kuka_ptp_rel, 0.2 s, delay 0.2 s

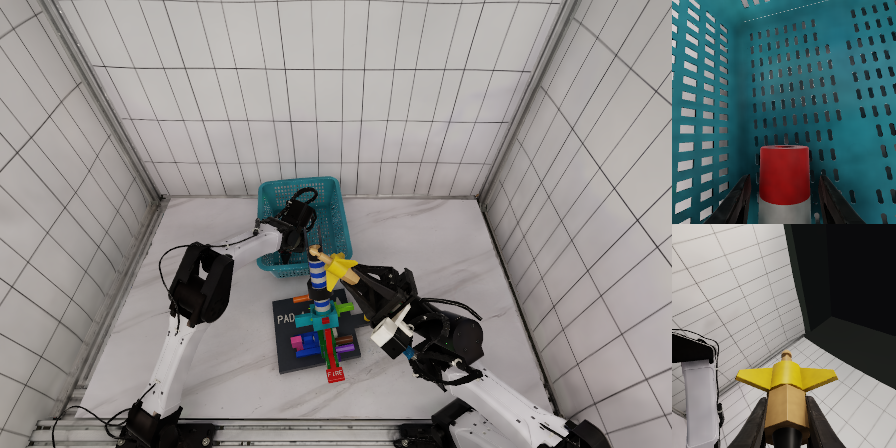R joints 30 54 22 75 -37 -37, 175 -89 404, 21 81 55, 25 -59 77, 25. L joints -29 140 111 -33 -26 -22, 534 90 29, 57 17 -80, 4 -98 -18, 46. Camera -123 -60 886, 65 0 -76, 0 -100 0

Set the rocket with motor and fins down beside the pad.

R: GRIP(14.1)
L: GRIP(21.1)
